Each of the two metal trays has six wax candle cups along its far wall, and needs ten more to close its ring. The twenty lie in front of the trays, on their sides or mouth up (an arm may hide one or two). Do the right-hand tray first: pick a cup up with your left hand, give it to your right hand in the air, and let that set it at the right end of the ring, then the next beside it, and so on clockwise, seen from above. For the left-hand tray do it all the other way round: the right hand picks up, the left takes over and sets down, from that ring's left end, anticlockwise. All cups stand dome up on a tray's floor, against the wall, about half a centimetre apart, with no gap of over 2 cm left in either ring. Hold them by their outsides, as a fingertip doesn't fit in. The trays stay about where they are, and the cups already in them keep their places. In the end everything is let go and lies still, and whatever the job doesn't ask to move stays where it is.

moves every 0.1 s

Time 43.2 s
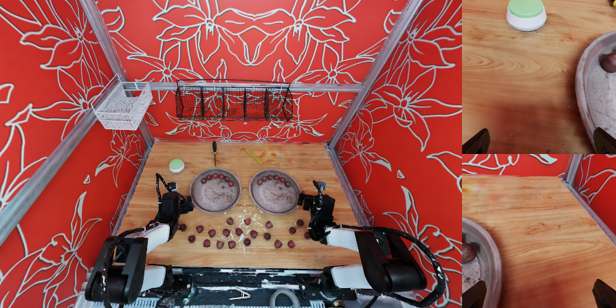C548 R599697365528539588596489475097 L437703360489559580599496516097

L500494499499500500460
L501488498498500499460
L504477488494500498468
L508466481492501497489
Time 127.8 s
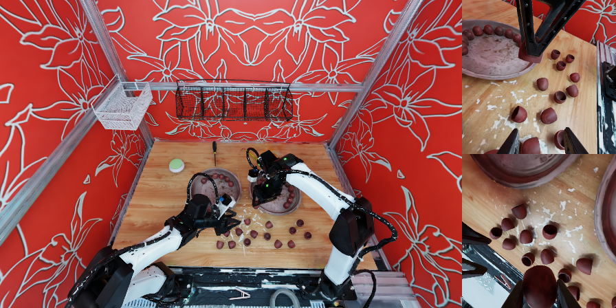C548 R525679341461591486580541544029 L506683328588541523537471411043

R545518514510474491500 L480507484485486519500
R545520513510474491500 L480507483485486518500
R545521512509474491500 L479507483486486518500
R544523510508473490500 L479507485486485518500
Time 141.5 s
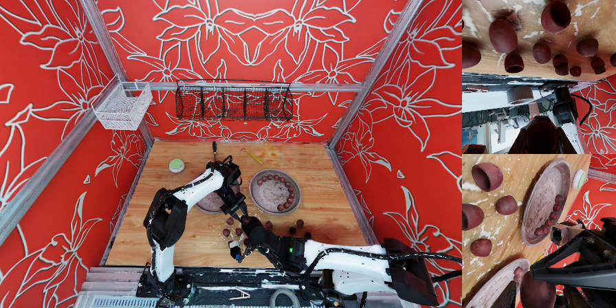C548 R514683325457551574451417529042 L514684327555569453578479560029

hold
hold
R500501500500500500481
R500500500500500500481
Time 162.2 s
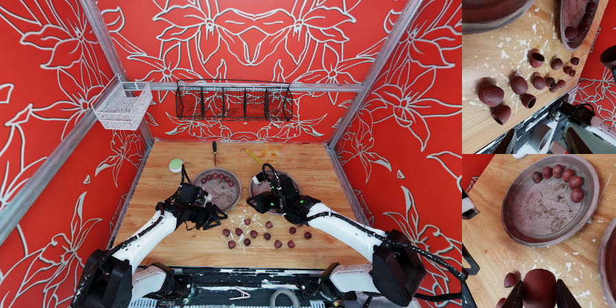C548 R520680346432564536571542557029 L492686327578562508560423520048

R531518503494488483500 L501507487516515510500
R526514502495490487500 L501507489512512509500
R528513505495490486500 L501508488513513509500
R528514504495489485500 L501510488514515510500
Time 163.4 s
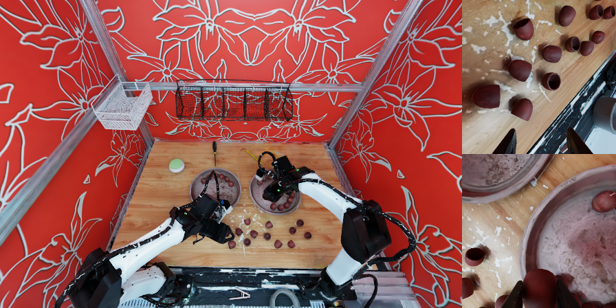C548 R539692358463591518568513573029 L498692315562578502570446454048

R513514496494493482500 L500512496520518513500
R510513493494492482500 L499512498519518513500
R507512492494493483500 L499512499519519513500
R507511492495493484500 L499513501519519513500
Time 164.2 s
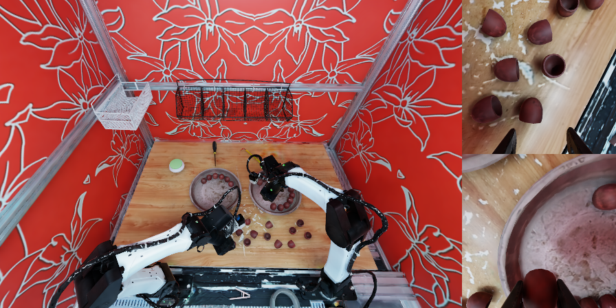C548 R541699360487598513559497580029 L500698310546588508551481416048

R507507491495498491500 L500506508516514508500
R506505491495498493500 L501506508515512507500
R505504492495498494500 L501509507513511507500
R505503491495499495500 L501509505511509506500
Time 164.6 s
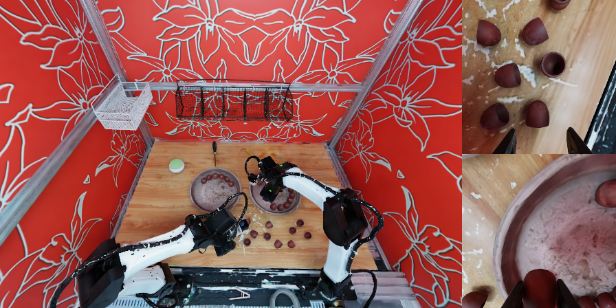C548 R542700360492599513558494581029 L501700310541590514538497408048

R504503491495499496500 L499507505508506505500
R503502490495499497500 L498506505506503503500
R503502491495500497500 L497506504504501503500
R503502491495500497500 L498506502503501502500
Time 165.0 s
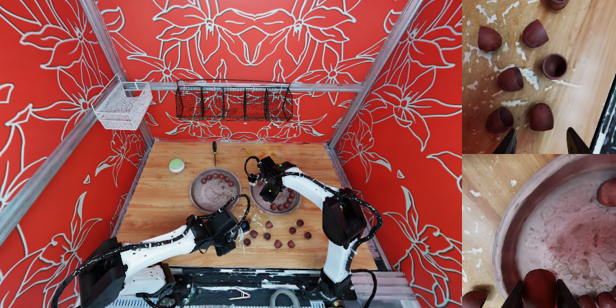C548 R542701360494599512557494582029 L501700311541590517535502406048

R503502492496500498500 L497506501502501502500
R503501493497500499500 L497506500
R502500496 L497505500
R501500498 L498503500
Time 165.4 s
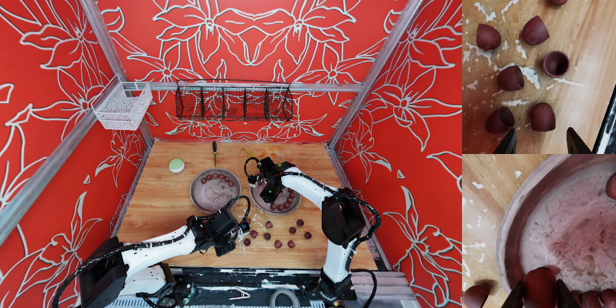C548 R543701358495600509557496582029 L501701311540590518534504406048

hold
hold
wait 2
R500508501498500499500 L501508499498499501500
R500515500496500498500 L503514499497499502500
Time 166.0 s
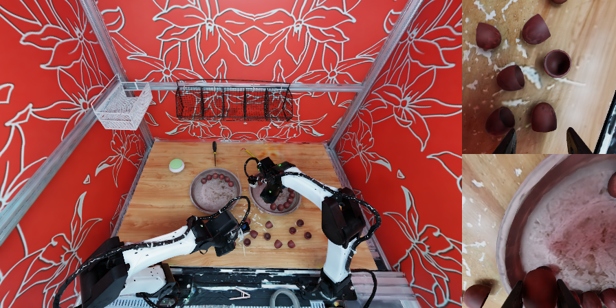C548 R543702358496600508557496582029 L501703311539591517534504406048

R500518501496500497500 L503517499497499502500
R500518500496500497500 L503515499497499502500
R500513502497500498500 L503510500498499502500
R499510502 L503508500497498502500
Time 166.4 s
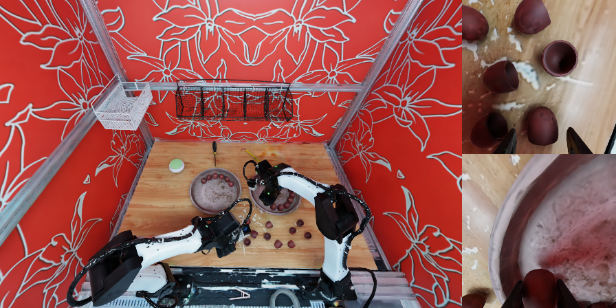C548 R543707357499600502557499582029 L501708311535593515533502406048

R499509502498500499500 L502507500497498502500
R499507502 L503503501
R499508502 L503502501498498501500
R499508502498500499500 L504502502
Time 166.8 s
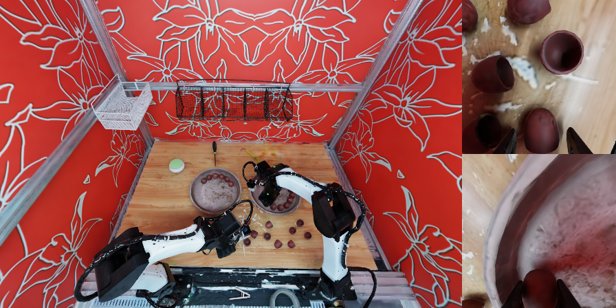C548 R543710357500600501557500582029 L500711311532594513533501406048

R499509502 L504503501498498501500
R499507502 L505500502
R500504501 L505498502
R499502502 L505495503
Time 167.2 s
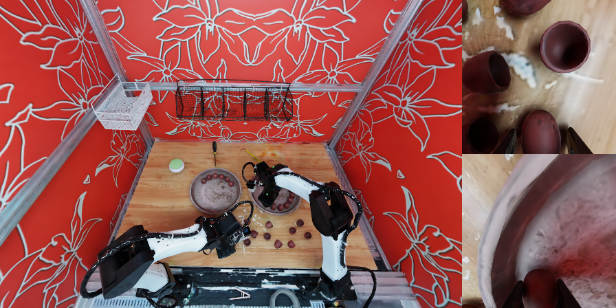C548 R543711357501600499557500582029 L500713310530595511533501406048

R500502502 L505495503
R499502502 L505495503
R499502502 L505495503
R500502502 L505495502
R499501502 L504496502
R499500502 L501498500
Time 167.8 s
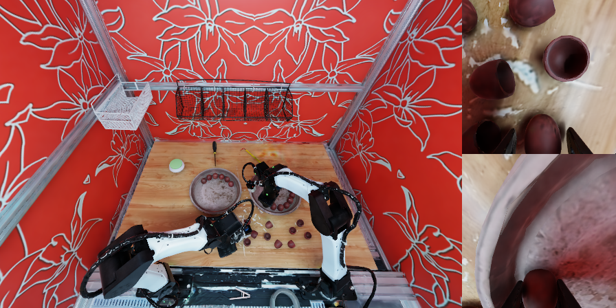C548 R543712357501600499557500582029 L501711311531594512535501406048

hold
hold
hold
hold
hold
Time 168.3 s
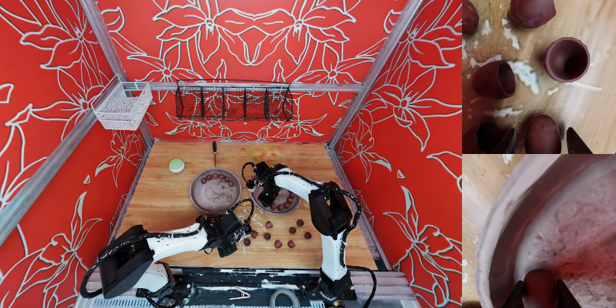C548 R543712358500600499557500582029 L501711311531594512535501406048

R500500500500500500514 L499500499499501501476
R500500500500500500509 L500500499500501501476
R500500500500500500505 L500500499500501500486
L500501499500501500495
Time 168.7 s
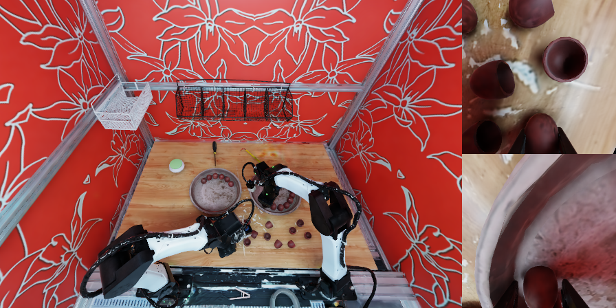C548 R543712358500600499557500582038 L501711311531594512535500406029

L499501500500500500495
L499501500500500500495
L499501500500500500505
R501499500 L499500500
R500498500 L500499500
R500488500503500501500 L500489500503500496500
R500478500505500503500 L500479500505500492500
R500469499506501506506 L500469501508500488500
R499460498507501508506 L499466500508500488500
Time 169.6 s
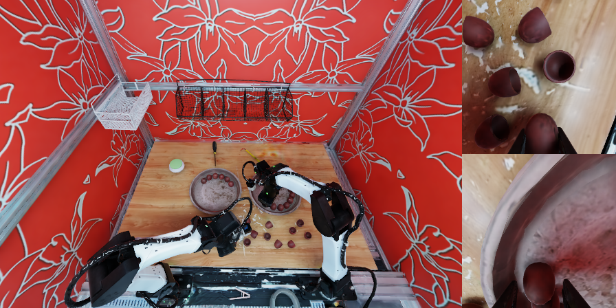C548 R542708359498600503557498582041 L502704312539590517535503406029

R497463494503502511511 L499474500507499491500
R494471489498502513508 L498482499505499494500
R488477480491503515505 L499484505505497495500
R482476474487504518500 L501482510507495494500
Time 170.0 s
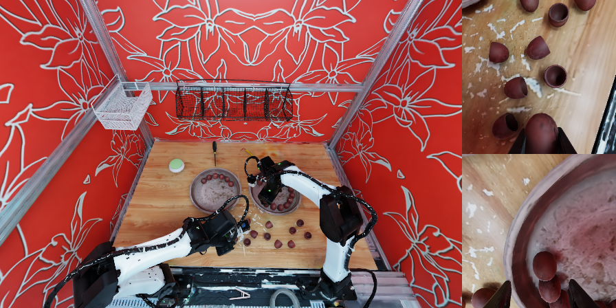C548 R540702357488599502557505582051 L503697312547586522535505407029

R473467468485505521500 L508476524511492490500
R467460464484506524500 L514469537514490487500
R465456463484507526500 L521468546517489483500
R467458464484507525500 L523468549518489482500
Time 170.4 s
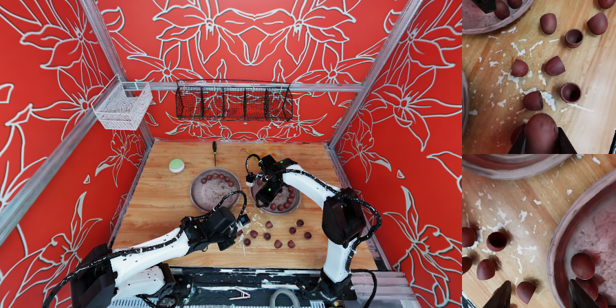C548 R532695350469595490559527576051 L505692319552579533542510410029

R473466470487505520500 L521473540516491485500
R475471472486505519500 L518480535516491485500
R478474473486504519500 L515484530515491485500
R481476475487504518500 L512489527514491486500
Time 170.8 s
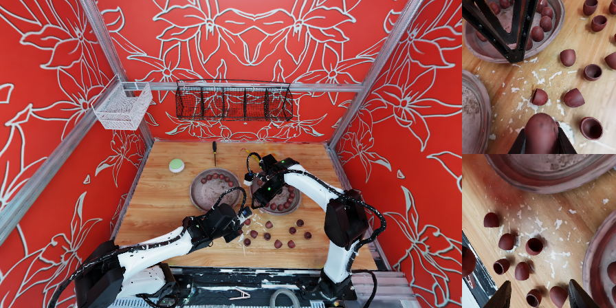C548 R526689345454587481557545569051 L510689327558568545548516414029

R484479477487504518500 L510495523513491487500
R486482480488504518500 L509495520513491487500
R487484483489504518500 L508495518512492487500
R489485487492503516500 L507492515511493488500
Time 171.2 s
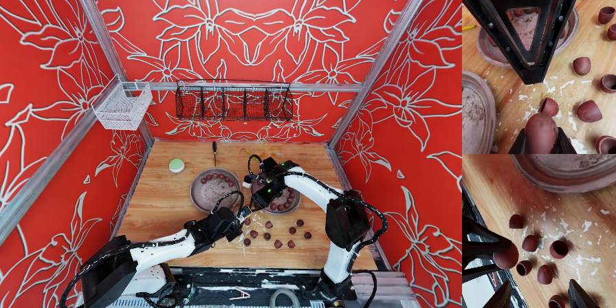C548 R522688340444578473552559562051 L511692331559560554555519419029

R490485491493504515500 L508491513510494488500
R491485493494504514500 L507492511509494489500
R492487492493504514500 L506495509508495491500
R493487493494503513500 L505495508507495492500
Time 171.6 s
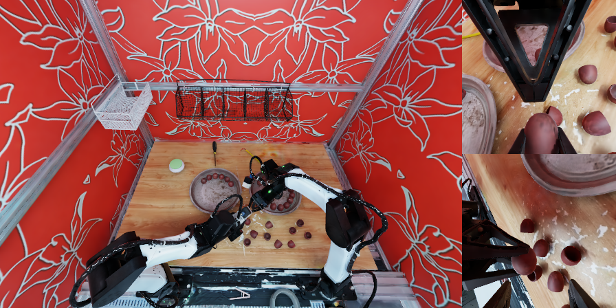C548 R520688338436571470548567557051 L513693333561554559558521421029

R495487494496502511500 L504492507506496493500
R497487495498502509500 L502491506505496493500
R498488495498501507500 L501491505504497494500
R500488495498501505500 L500493504503497495500
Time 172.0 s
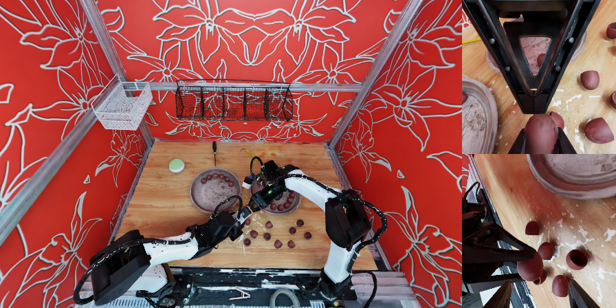C548 R519688338433568469545570555051 L513693333561550561559521422029

R500487496499501505500 L500494503503498496500
R500489496499501504500 L500495503502498497500
R500492497499501503500 L500496503502498497500
R500497498 L500496502501498498500
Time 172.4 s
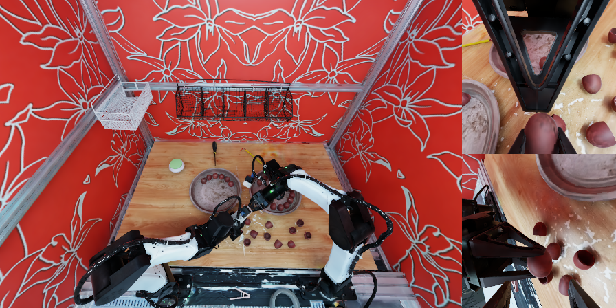C548 R519685337430565469543572554051 L513692334562548562561521424029

L500498501
R501502500
hold
hold
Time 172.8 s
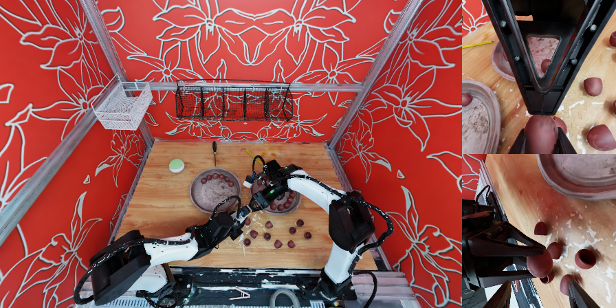C548 R519685337430564469543573554051 L514691334562547563562520424029

hold
R495506498499498499500
R491510496498497498500
R490512495498496498500
R488514495497496498500
R488514496497496498500
R488512497498496498500
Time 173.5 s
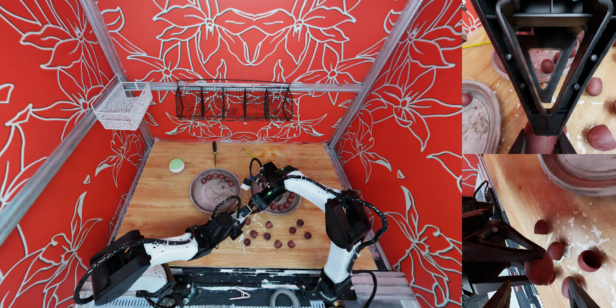C548 R517688335432564465543574553051 L514691334562547563562520424029

R489510498499496498500
R489509498499496499490
R489510497499496498490
R490510497499497498494
